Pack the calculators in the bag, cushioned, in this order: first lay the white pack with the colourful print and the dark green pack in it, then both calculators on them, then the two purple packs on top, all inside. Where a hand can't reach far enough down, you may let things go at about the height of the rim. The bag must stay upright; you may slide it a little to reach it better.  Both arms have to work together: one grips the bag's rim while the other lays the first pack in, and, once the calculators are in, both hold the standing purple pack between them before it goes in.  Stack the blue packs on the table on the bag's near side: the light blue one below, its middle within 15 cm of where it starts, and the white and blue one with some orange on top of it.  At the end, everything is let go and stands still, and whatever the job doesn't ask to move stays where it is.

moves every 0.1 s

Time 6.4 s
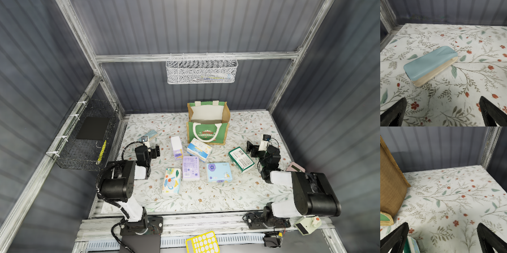C552 R597698375502531595600507495090 L434710378489544589599502512091

R496488507498499500500 L504498493
R492476513496498499500 L508495486499501500500
R489462520495498499500 L512491480
R487456523494497499500 L513485480500501499500
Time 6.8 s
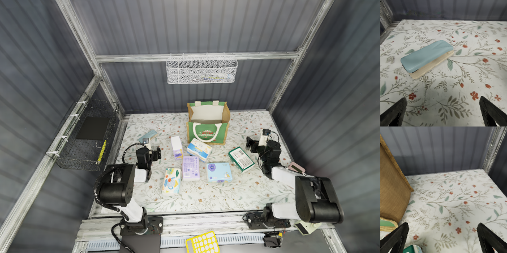C552 R595689380500532595600507498090 L437710374491545589600502509091

R487464520490497499500 L512485480
R491484511489499499500 L508491485
R490486509488498498500 L507495483498499500500
R489483510487498498500 L508495481
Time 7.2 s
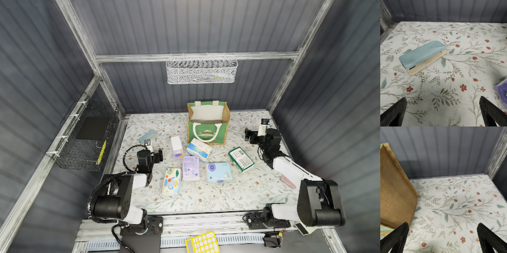C552 R591679386497539592600506500090 L441707369492546589600502508091

R487470517488497498500 L510493478498499500500
R490475514491498498500 L507493483
R489483512489498497500 L506494483498498500500
R487489512486497496500 L507497481497498500500
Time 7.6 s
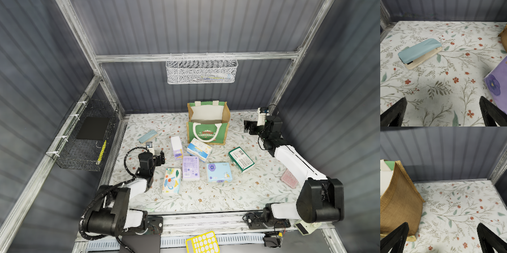C552 R587668392495545589600506503090 L445704363494546588600502506091

R484480517486496496500 L511495477497499500500
R488481513490497497500 L506496482
R485484511488496496500 L506497480497498500500
R481489513486495496500 L508499477497499500500
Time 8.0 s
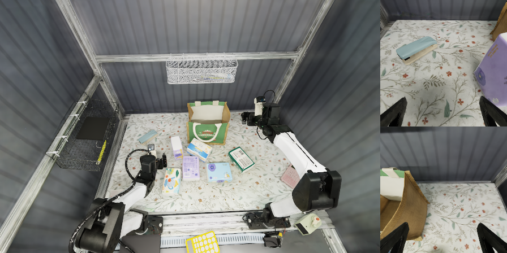C552 R582659398492552585600504507090 L450702357495547588600502505091

R479488516486494496500 L511498475497499500500
R474494515486493495500 L513496471497499500500
R470501513485493495500 L514497468496498500500
R465512513486492495500 L515499464495499500500
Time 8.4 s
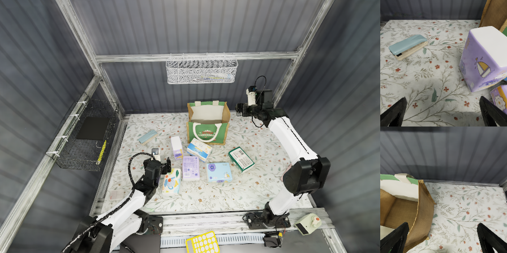C552 R573654406488561579599503514090 L458698349500547588600500500091

R463520513487492495500 L513501463495498501500
R465527510488493495500 L512505462494497501500
R466527512491494496500 L512506462495497502500
R478518507494496497500 L502505475496495502500
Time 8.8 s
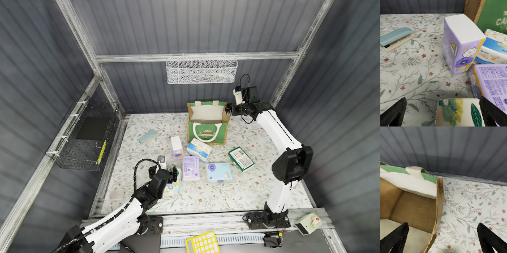C552 R561662410483569570598502521090 L467698337507551586600499493091

R490508503497499498500 L500502479498494502500
L500500483499494501500
R501495502 L507496482501496500500
R500494502 L502493490502495499500
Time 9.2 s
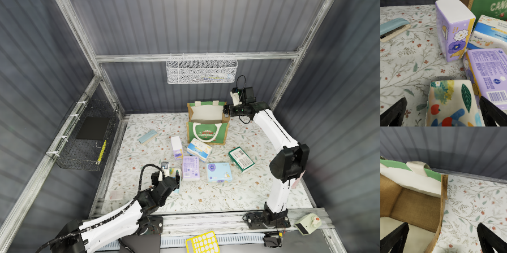C552 R559664410484571568597501522090 L471701330506554584600501492091

R500495502 L500491494503495499500
R500497502 L501491495503495498500
L503492495504496498500
R499502501 L504492495504497498500
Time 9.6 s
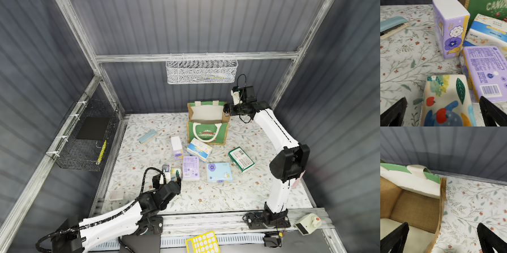C552 R560662410484570569598501521090 L472701327507553585600499492091

R498502501 L503492497504497499500
R498502500 L502493497503497499500
L502494497503497500500
L502494497503497500500
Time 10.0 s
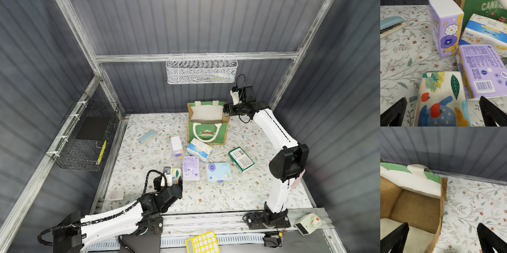C552 R559663410484571569598500522090 L474702325508552585600499491091

L500493499503497500500
L498492502503496499500
L497490503503496499500
L498491503502497499500
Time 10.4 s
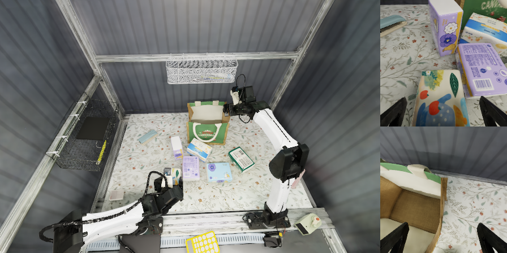C552 R559663410484571569598500522090 L474702324507552585600499492091

L498491503502498500500
L499491503502498500500
L499491503502498500500
L499494502
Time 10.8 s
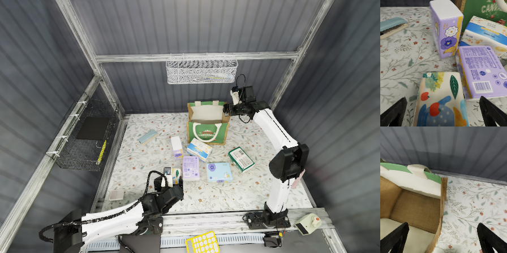C552 R559663410484571569598500522090 L474700325506551586600499493091

L499497501
hold
hold
hold
